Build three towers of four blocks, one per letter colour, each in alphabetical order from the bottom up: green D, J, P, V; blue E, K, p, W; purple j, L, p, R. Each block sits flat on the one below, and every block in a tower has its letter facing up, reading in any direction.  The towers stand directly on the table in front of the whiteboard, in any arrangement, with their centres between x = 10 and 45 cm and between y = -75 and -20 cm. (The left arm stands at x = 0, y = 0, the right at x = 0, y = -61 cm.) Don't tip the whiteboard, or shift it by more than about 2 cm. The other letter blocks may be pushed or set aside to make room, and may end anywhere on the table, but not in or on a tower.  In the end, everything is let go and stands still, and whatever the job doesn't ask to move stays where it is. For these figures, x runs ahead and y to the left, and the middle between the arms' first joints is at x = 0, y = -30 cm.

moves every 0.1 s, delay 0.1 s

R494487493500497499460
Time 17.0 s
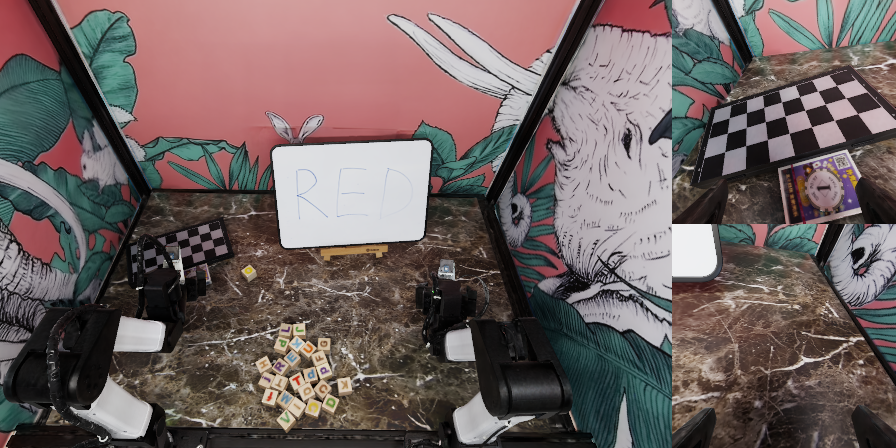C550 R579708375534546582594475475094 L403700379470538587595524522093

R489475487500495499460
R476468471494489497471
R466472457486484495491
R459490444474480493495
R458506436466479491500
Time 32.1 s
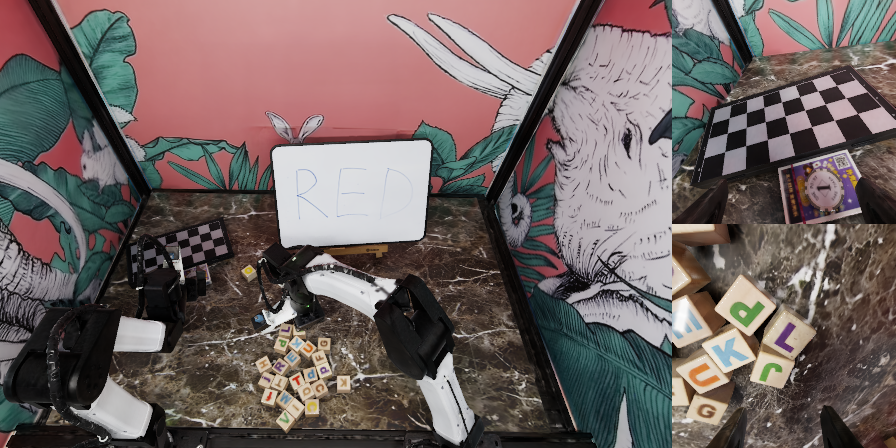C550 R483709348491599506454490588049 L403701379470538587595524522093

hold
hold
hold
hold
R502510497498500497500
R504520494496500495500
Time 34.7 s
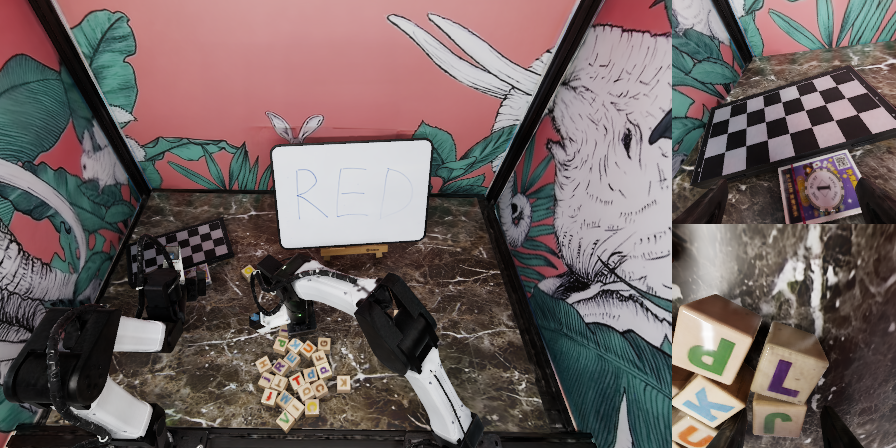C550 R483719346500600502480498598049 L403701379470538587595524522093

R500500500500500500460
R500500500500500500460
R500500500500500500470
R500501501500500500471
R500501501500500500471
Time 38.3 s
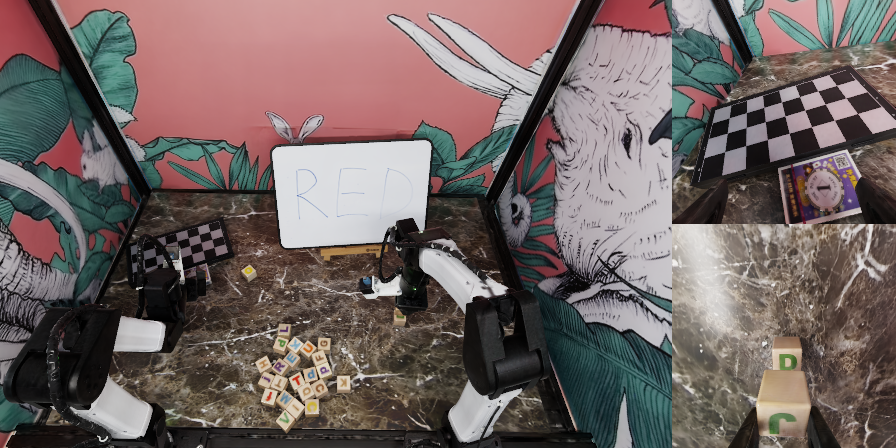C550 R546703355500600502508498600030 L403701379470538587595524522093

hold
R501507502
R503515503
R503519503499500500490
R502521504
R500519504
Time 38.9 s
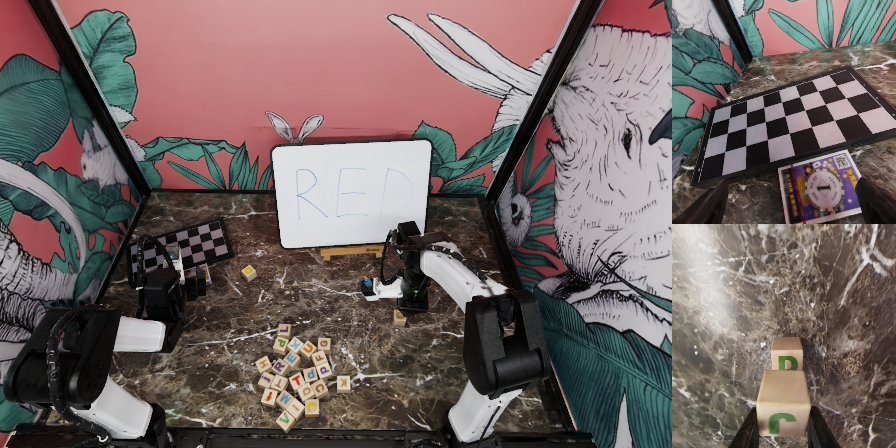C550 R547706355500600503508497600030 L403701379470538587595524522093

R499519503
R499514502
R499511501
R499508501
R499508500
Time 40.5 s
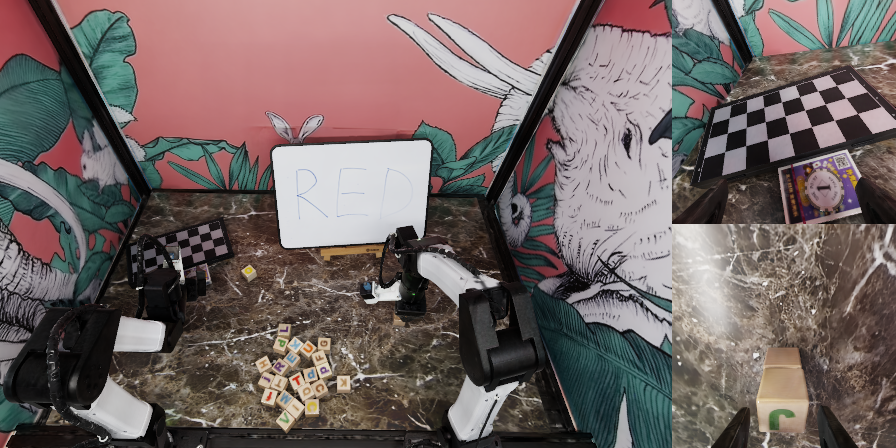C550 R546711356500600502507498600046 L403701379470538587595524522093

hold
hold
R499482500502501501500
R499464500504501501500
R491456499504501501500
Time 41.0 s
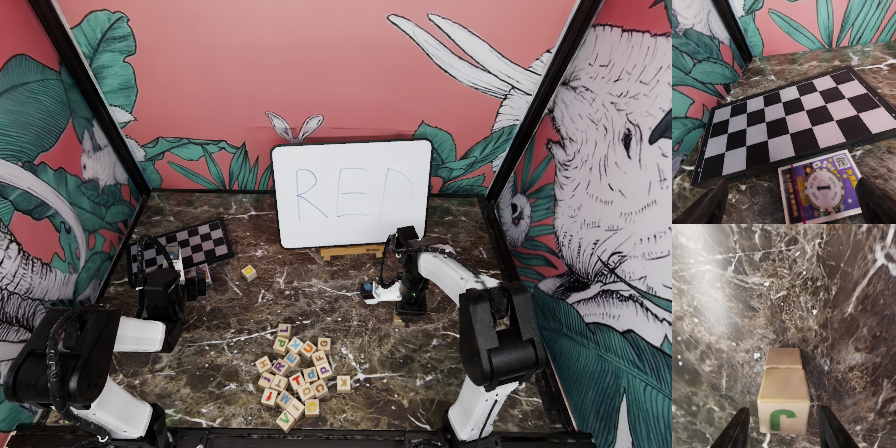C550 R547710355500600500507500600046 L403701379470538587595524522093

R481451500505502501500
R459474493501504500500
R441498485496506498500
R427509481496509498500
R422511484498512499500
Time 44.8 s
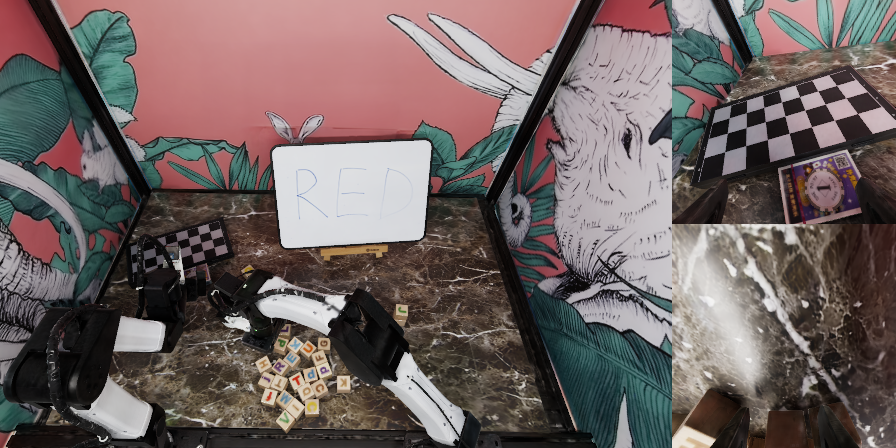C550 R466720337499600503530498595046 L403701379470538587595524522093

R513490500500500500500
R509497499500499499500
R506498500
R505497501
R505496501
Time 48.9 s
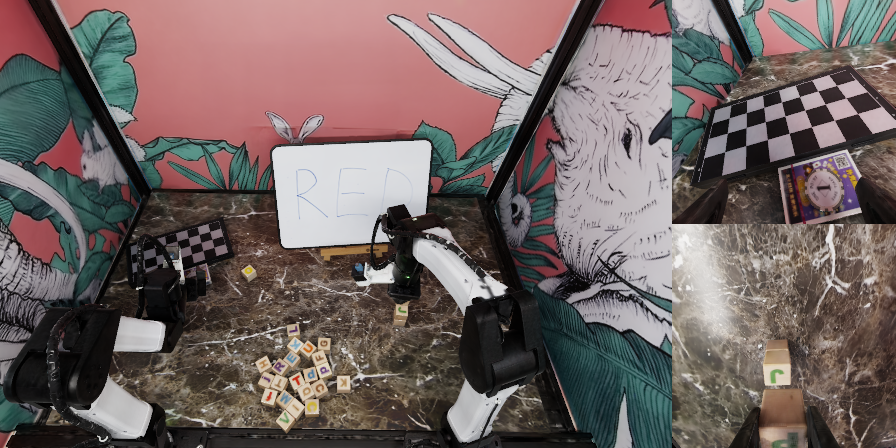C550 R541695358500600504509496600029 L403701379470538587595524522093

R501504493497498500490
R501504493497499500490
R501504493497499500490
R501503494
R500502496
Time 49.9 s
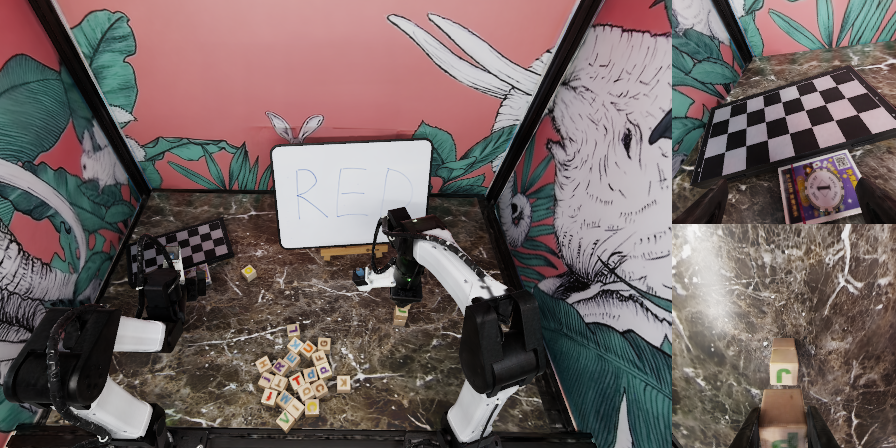C550 R541696356500600502507498600029 L403701379470538587595524522093

hold
R500507501
R501514501
R501519502
R500519505
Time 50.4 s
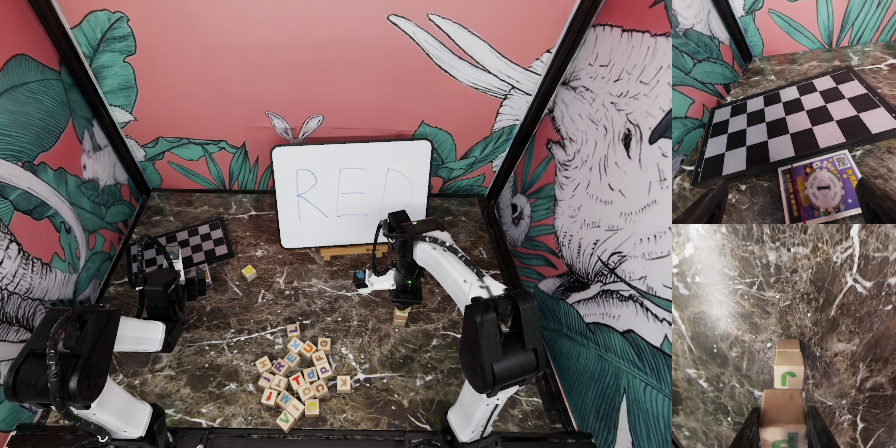C550 R542699354500600500507500600029 L403701379470538587595524522093

R499515507
R498513508
R498509508
R498506507
R498504507
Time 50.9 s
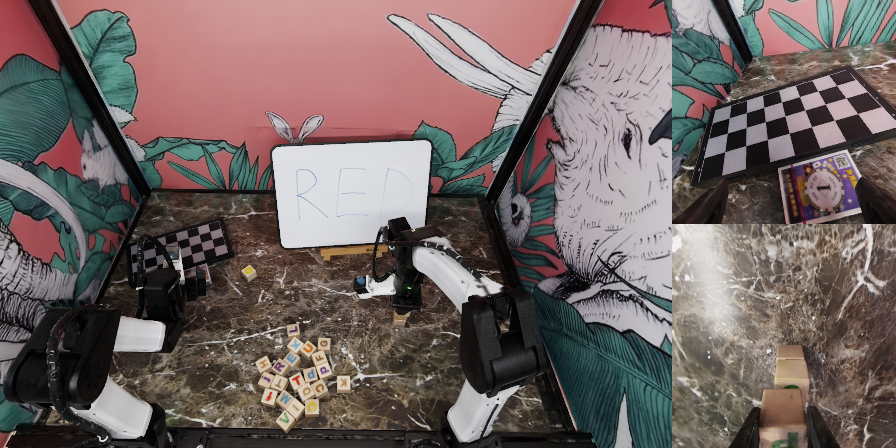C550 R542703355500600501507499600029 L403701379470538587595524522093

R498504505
R499504505
R499504505
R499504504
R499504503
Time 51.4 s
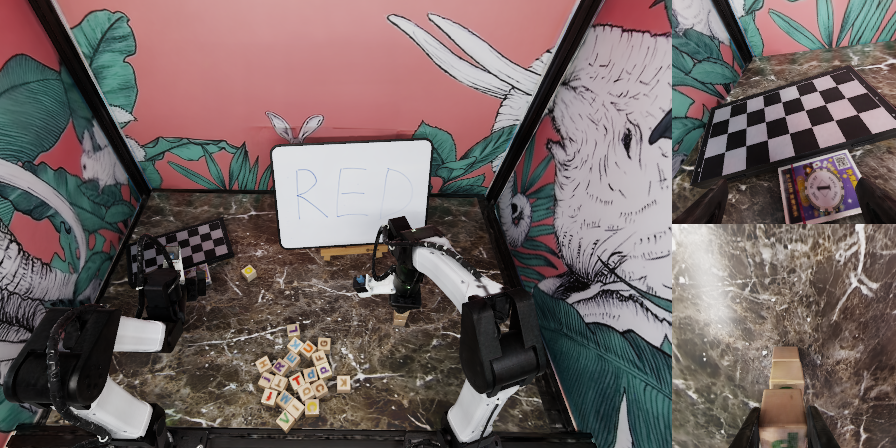C550 R542703356499600503507497600029 L403701379470538587595524522093

R500504502
R500503501
hold
hold
hold
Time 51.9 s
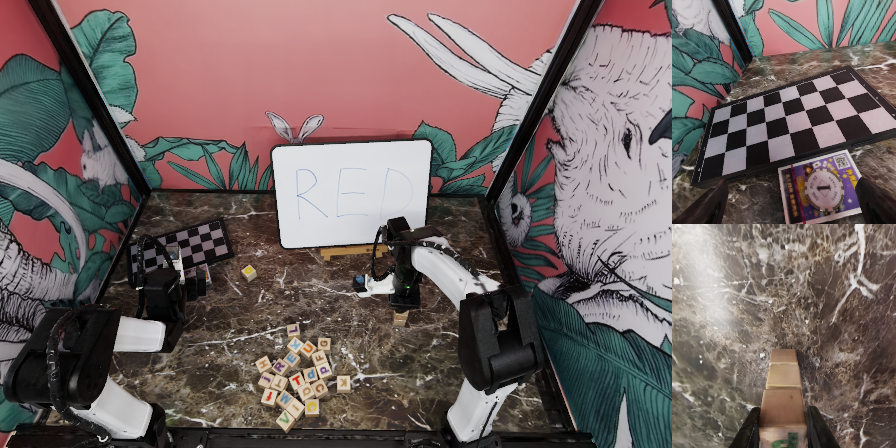C550 R542704356500600502507498600029 L403701379470538587595524522093

hold
R500500500500500500517
R500500500500500500517
R500500500500500500516
hold
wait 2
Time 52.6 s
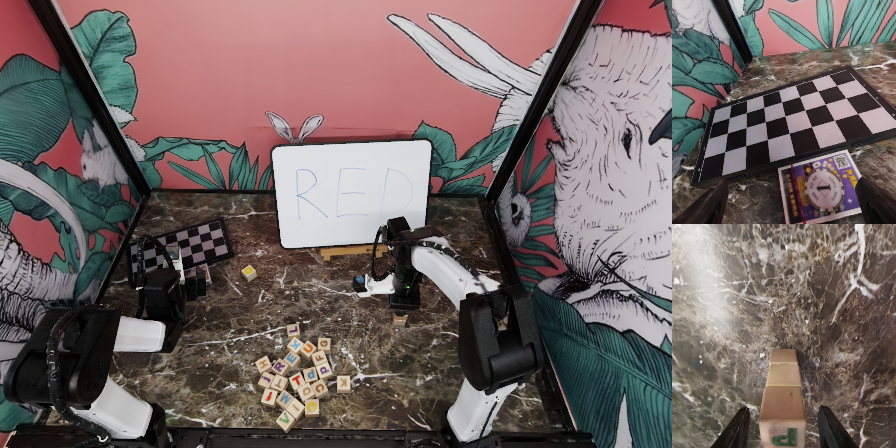C550 R542703356500600502507498600045 L403701379470538587595524522093

R500482499502500501500
R500465499504500501500
R494456494504498502500
R489452489505496502500
R474469473503489501500
R461487459501483501500
R450502449500479500500
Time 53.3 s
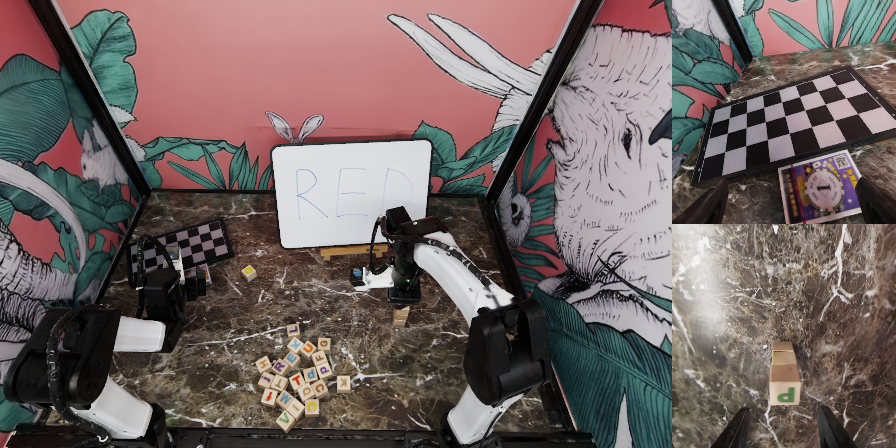C550 R535692352497600507497493600045 L403701379470538587595524522093

R449510444499478500500
R447511448502479502500
R445510451504480504500
R444515452504481504500
R443520453503481503500
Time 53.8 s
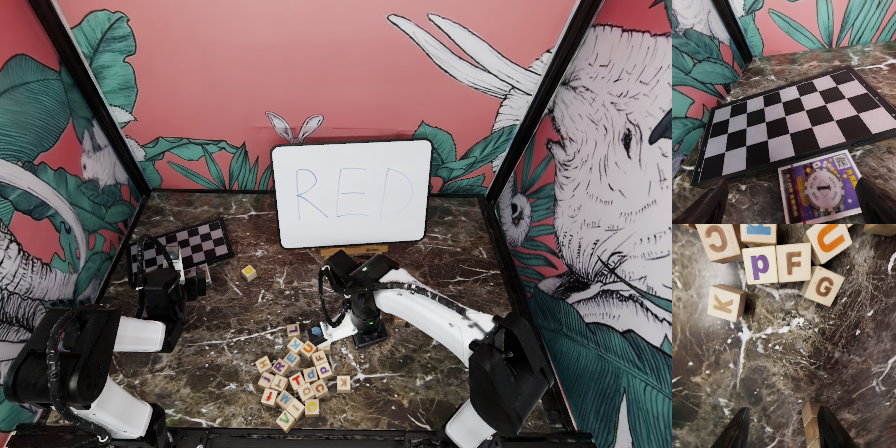C550 R512699328496600503461496592045 L403701379470538587595524522093

R443521453503481504500
R443521454502481504500
R444519453502481505500
R443517453502481505500
R444511458502483506500
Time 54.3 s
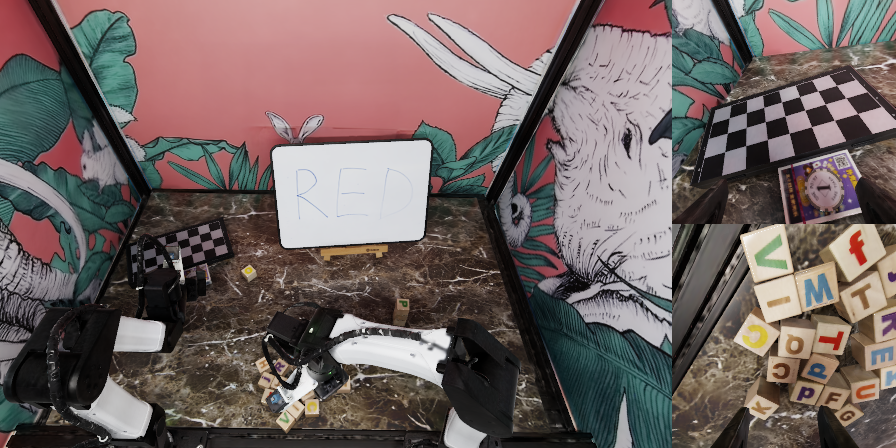C550 R492708306494600502433495574045 L403701379470538587595524522093

R444505463502484507500
R455498473502489507500
R465495480502492506500
R480494489501496504500
R488495495501498503500
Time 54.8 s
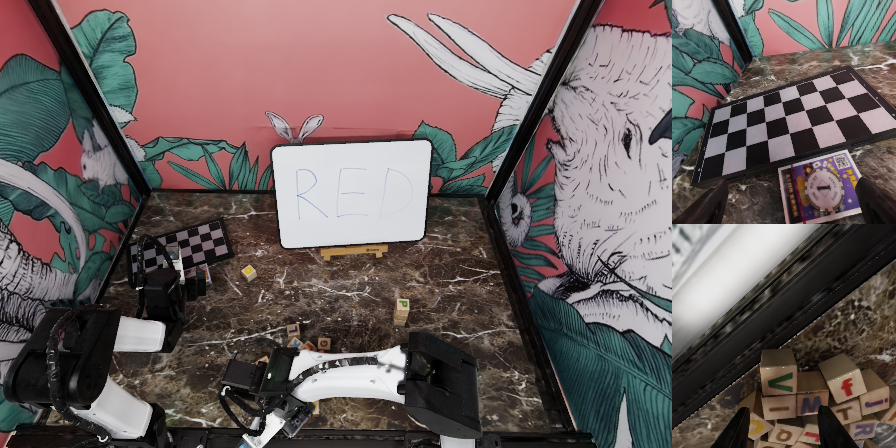C550 R476710294489599502421490561045 L403701379470538587595524522093

R493496498
R494497499
R494497499
R494497499
R494497499
R495497499
R497499500
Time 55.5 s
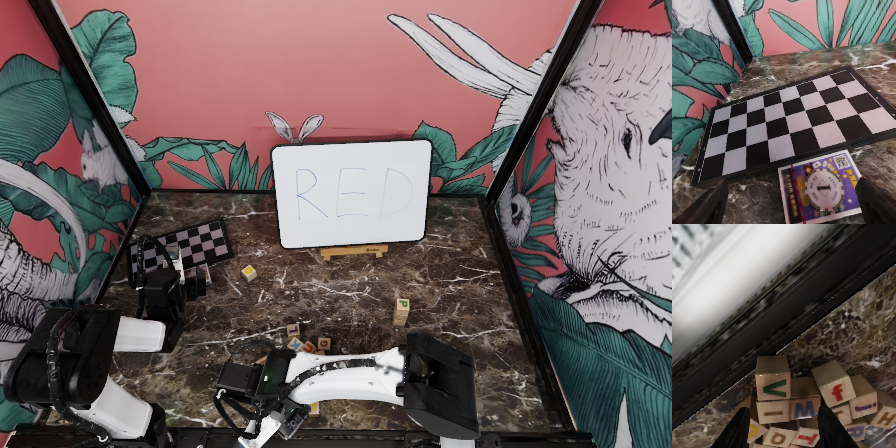C550 R475709294488599502421489561045 L403701379470538587595524522093

hold
hold
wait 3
R502510499500501497500
R504520498499502494500
R505524498499502492500
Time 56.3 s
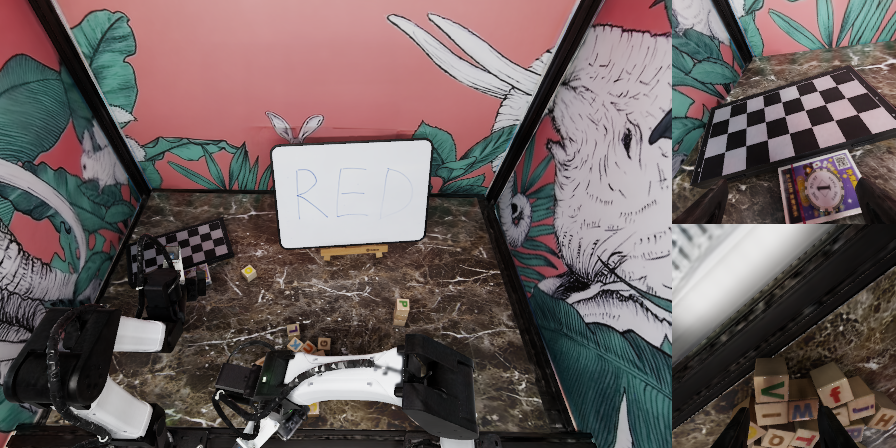C550 R475711294490599502421491561045 L403701379470538587595524522093

R506523498499502492500
R505516498499501494500
R504511498499501496500
R503506499
R502503499
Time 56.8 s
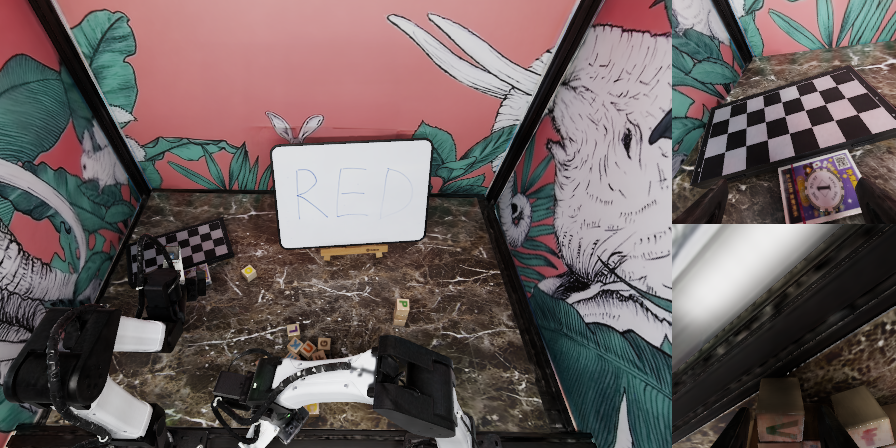C550 R476719293498600501421498561045 L403701379470538587595524522093

R502501499
R502501499
R502501499
R502501499
R502501499
R502501499
R502501499
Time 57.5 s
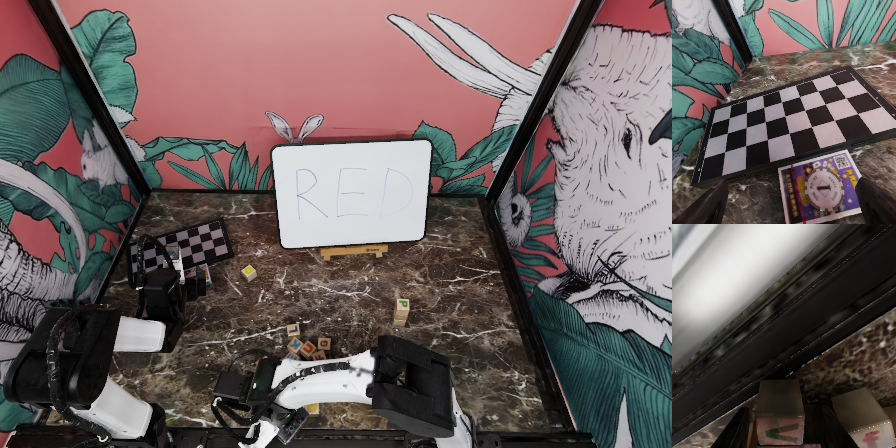C550 R476719293498600501421497562045 L403701379470538587595524522093

R502501499
R502501499
R502501499
hold
R502501499500500499460
R502501499500500499460
R502501499500500499472
R501501500500500499472
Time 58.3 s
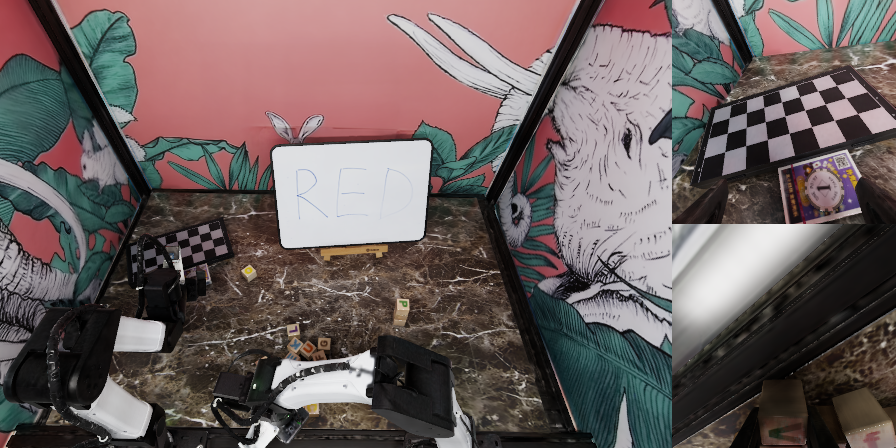C550 R477718293499600501421499562028 L403701379470538587595524522093

R501501500500500499472
R500481500500500502490
R499461500501500504490
R503444504501501504490
R503429507501503507490
R518437521501509507490
R535454533501515505490
R553471547500521501490
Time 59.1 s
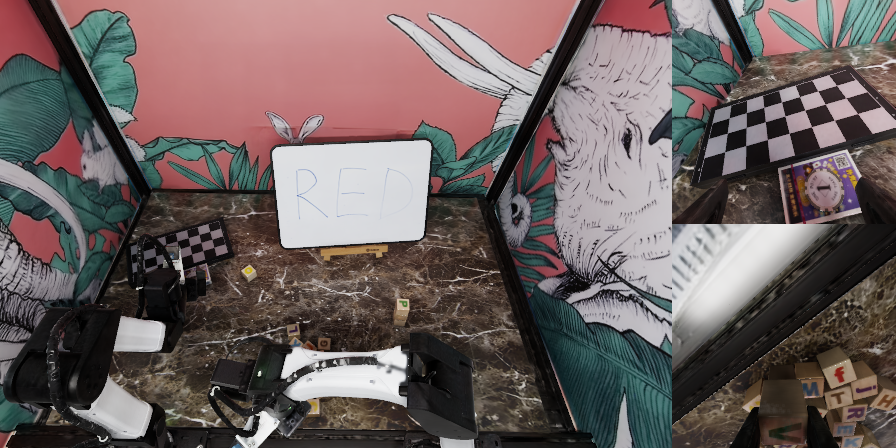C550 R480701297493600502425493566029 L403701379470538587595524522093

R561481552500524500490
R561483551500524500490
R559482550501524501490
R558481550501523501490
R558482549501522501490
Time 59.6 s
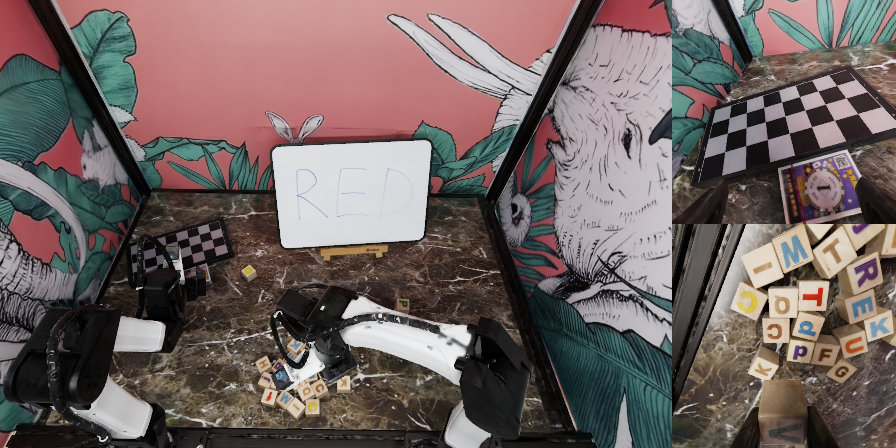C550 R504696320496600503455496589029 L403701379470538587595524522093

R559485549500521500490
R559487548499520499490
R558488548498519498490
R555487550498519499490
R548486548499517500490
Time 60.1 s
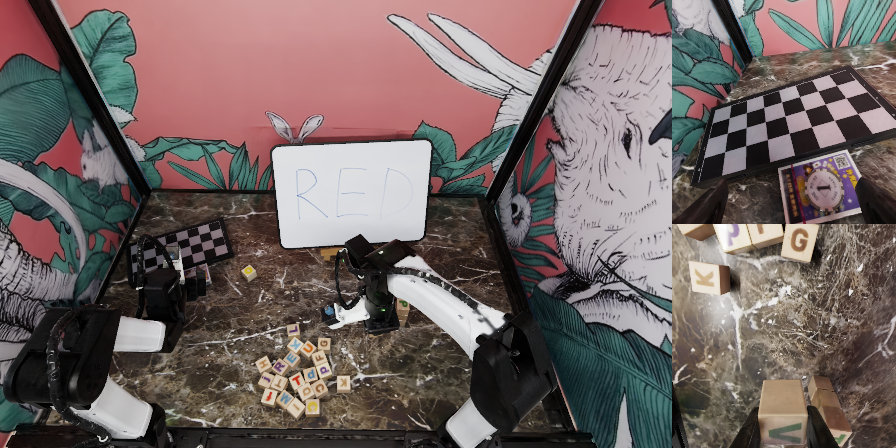C550 R531693344500600501493499600029 L403701379470538587595524522093

R545486543500515500490
R533484531501510501490
R525484523502507501490
R513487511502502501490
R506491505
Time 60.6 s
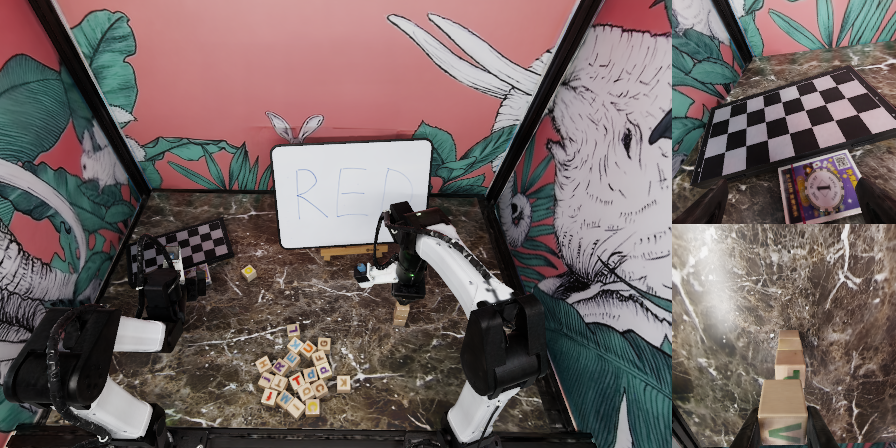C550 R543690355500600501509499600029 L403701379470538587595524522093

R503493502
R502493503
R501493503
R502493503
R501494503
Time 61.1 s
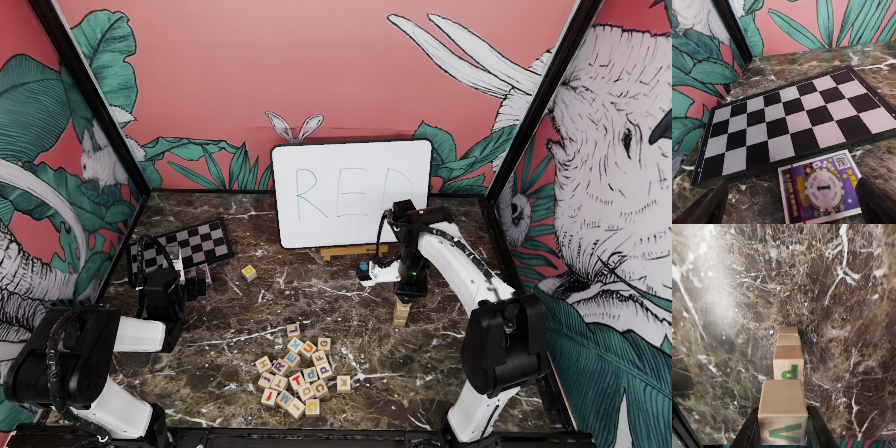C550 R543690355500600500508500600029 L403701379470538587595524522093

R501495502
R500496501
R500497501
R500498500
hold
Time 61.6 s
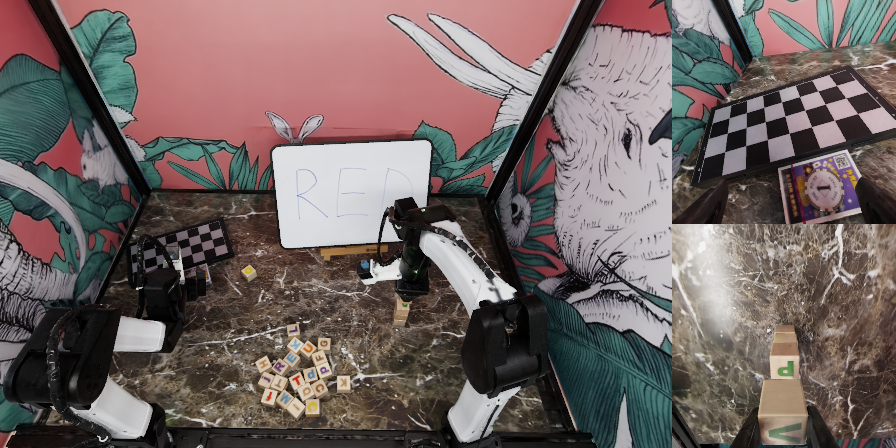C550 R543689356500600501507499600029 L403701379470538587595524522093

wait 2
R502506500
R503514500
R504519500
R503522500
R501518502
R499515503
R499511502
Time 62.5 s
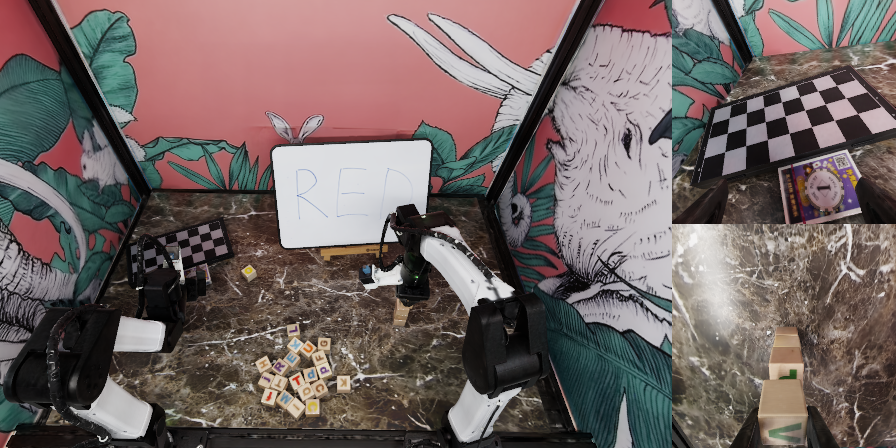C550 R545694355500600501507499600029 L403701379470538587595524522093

R500508501
R500507500
R500506499
R500506499
R500506498
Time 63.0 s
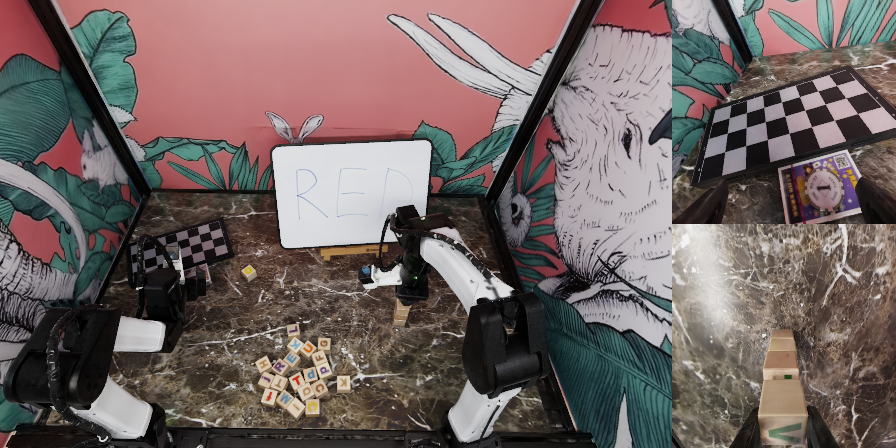C550 R544695356499600502507498600029 L403701379470538587595524522093

R500504498
R500502499
hold
hold
hold
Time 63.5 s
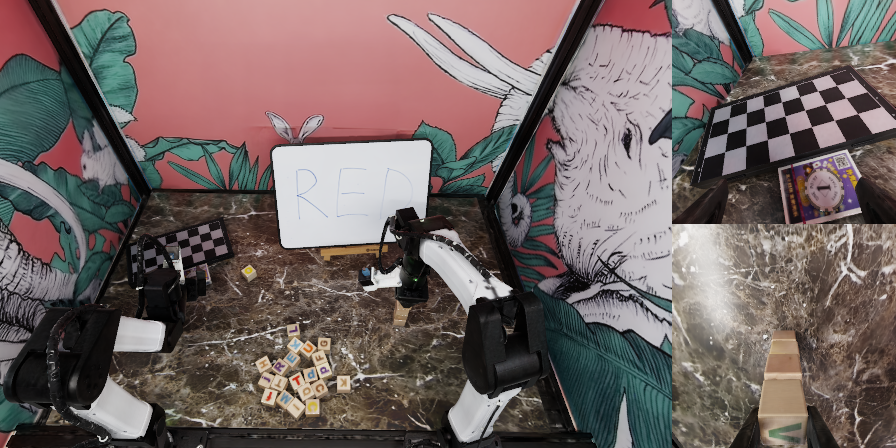C550 R545696356500600501507499600029 L403701379470538587595524522093

hold
R500500500500500500515
R500500500500500500515
R500500500500500500514
hold
hold
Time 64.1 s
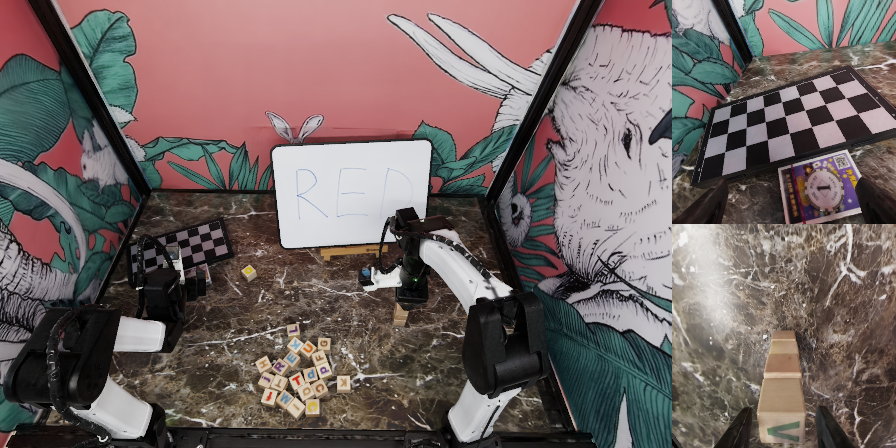C550 R545695356499600502507498600043 L403701379470538587595524522093

hold
R500486499501500500500
R500472498
R494462496502497501500
R488458495504495501500
R472477486502488501500
R457496478500481500500
R443518474497475498500
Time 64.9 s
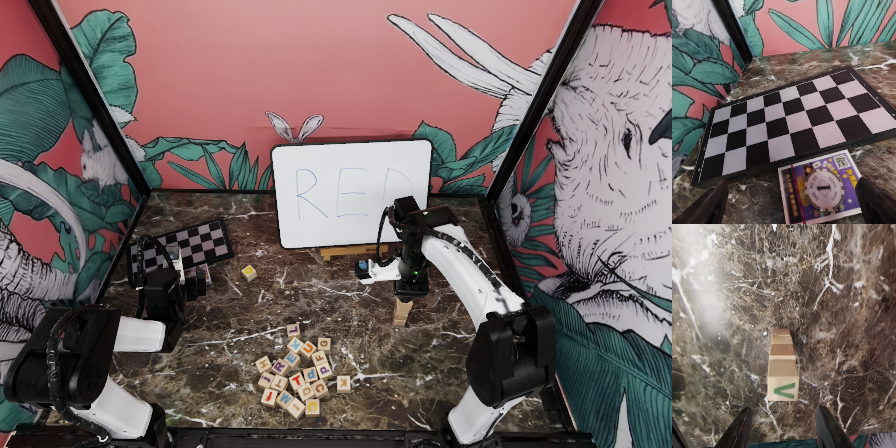C550 R537685353497600507497493600043 L403701379470538587595524522093

R437534474495473497500
R435537476498472498500
R434537479501472500500
R433534480503472502500
R431531481504472503500
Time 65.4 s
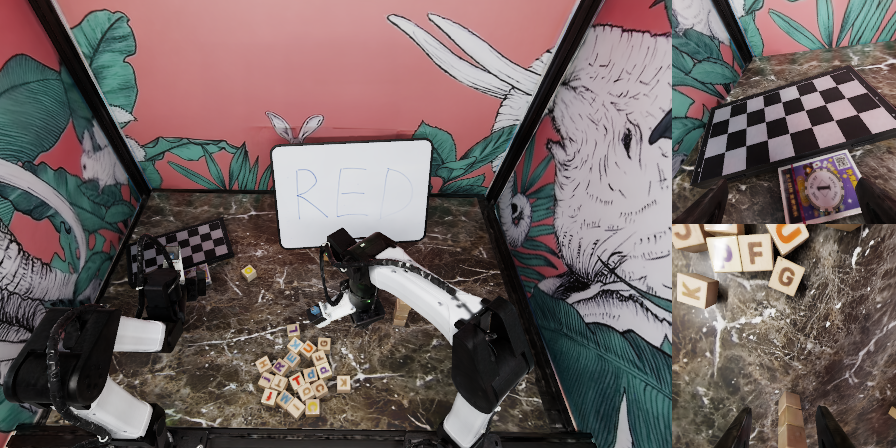C550 R508697339496600504454495589043 L403701379470538587595524522093

R430532481504472503500
R430534480503471503500
R435528483503473503500
R437522487504475503500
R448511492504481504500
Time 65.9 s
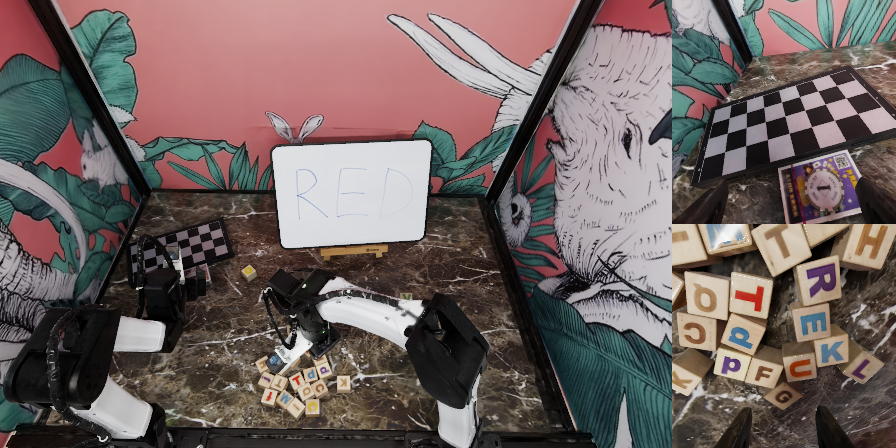C550 R486707329493600503427493568043 L403701379470538587595524522093

R459506495503486504500
R477504499502492502500
R487504502501496501500
R492505503
R493505503
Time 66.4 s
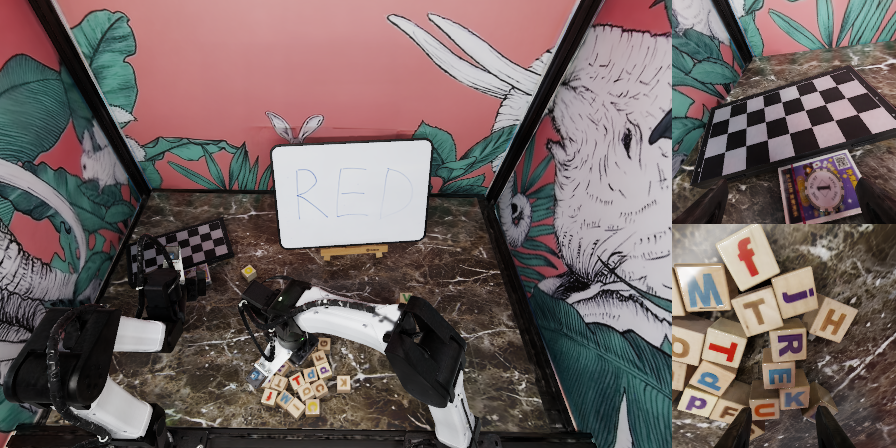C550 R478708327489599505420488559043 L403700379470538587595524522093

R494505502
R494505502
R495505502
R497503501
R498501500
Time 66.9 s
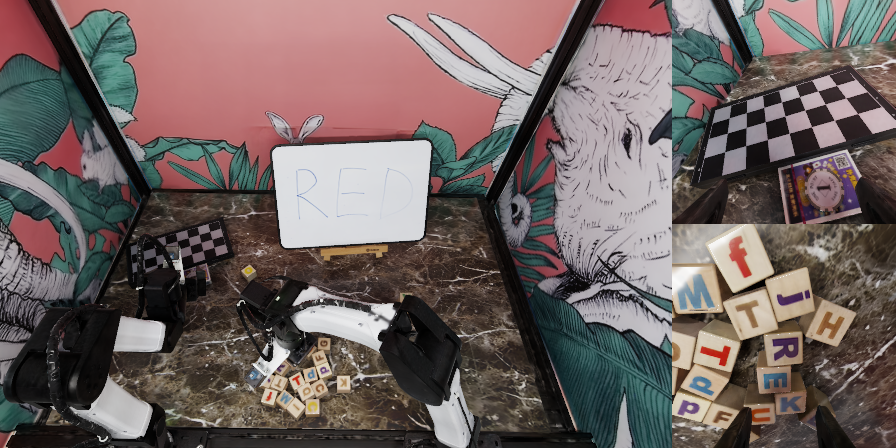C550 R476709327489599505420489558043 L403700379470538587595524522093

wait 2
R501510497499500497500
R503521494497501494500
R505526494496501492500
R507525495496501492500
R505517498498502495500
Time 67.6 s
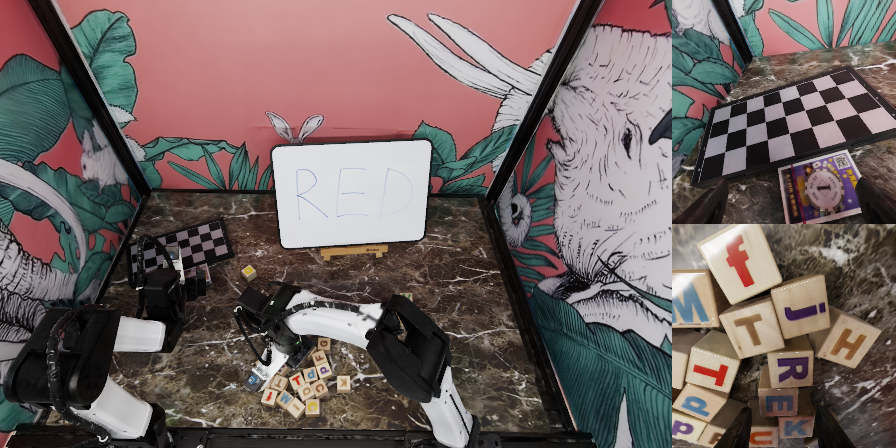C550 R477717325496600501419496558043 L403700379470538587595524522093

R504510499499502497500
R503506499
R503504499
R503504499
R503504499
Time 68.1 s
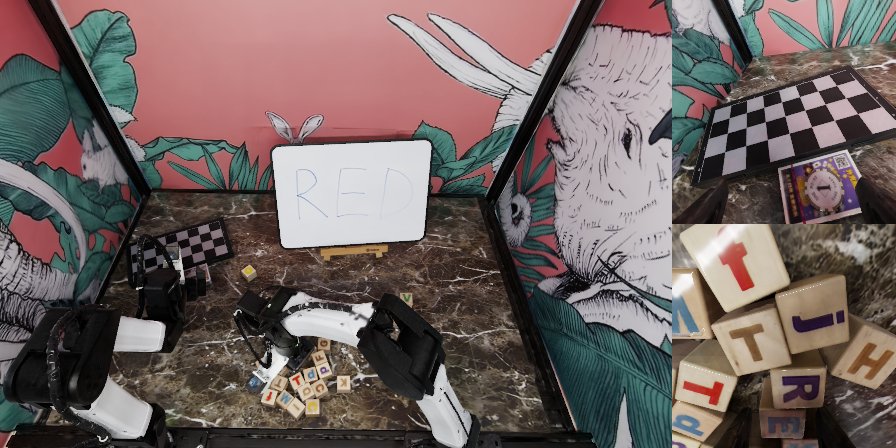C550 R477718326497600501419497558043 L403700379470538587595524522093

R504504499
R503503499
R503502499
R503502499
R503502499
R503501499
